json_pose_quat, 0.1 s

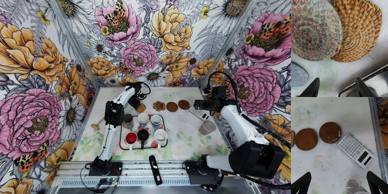R 356 -356 196, 55 -4 -83, -8 -100 0, 93. L 446 151 58, -2 5 -100, -70 -71 -2, 59. Camera -65 58 794, 65 -1 -76, -1 -100 0
{"right": {"position": [0.356, -0.356, 0.196], "rotation": [0.012, 0.957, -0.037, 0.288], "gripper": 0.093}, "left": {"position": [0.446, 0.151, 0.058], "rotation": [0.018, -0.925, 0.380, 0.020], "gripper": 0.059}}

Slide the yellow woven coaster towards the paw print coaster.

{"left": {"position": [0.433, 0.151, 0.048], "rotation": [0.019, -0.920, 0.389, 0.052], "gripper": 0.060}}
